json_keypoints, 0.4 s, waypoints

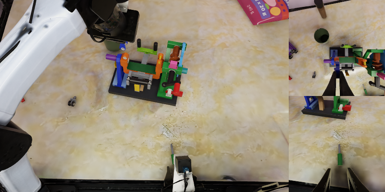R 75 -67 33, 79 10 -61, 10 -99 -4, 35. L 376 75 245, 44 -10 -89, -21 -98 0, 7. Camera -2 12 712, 41 1 -91, 1 -100 -1
{"right": {"points": [-19.8, -79.3, 105.3, 72.1, -39.5, 33.7, 77.5, -94.5, 31.5]}, "left": {"points": [323.5, 87.4, 352.1, 373.6, 62.1, 245.1, 379.4, 88.6, 245.0]}}

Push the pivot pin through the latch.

{"right": {"points": [-21.4, -80.6, 106.4, 72.3, -41.8, 36.5, 78.4, -96.7, 36.1]}, "left": {"points": [322.9, 87.4, 351.9, 373.6, 65.9, 244.8, 377.8, 85.5, 244.7]}}
